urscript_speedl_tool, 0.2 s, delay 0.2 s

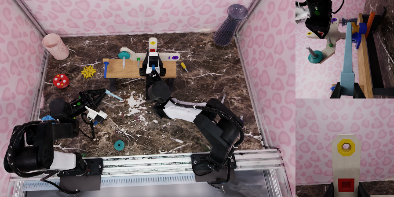R 19 608 420, 1 -18 98, 100 1 0, 32. L -193 716 293, 83 0 56, 0 100 -1, 17. Camera 879, 0 94 34, 100 0 0

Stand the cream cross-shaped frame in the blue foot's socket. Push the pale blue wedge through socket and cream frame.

speedl(in_tool([-0.028, -0.003, -0.006, 0.00, 0.00, 0.00]), a=5) # right
rq_move(178) # right
speedl(in_tool([0.000, 0.000, 0.000, 0.00, 0.00, 0.00]), a=5) # left
rq_move(252) # left
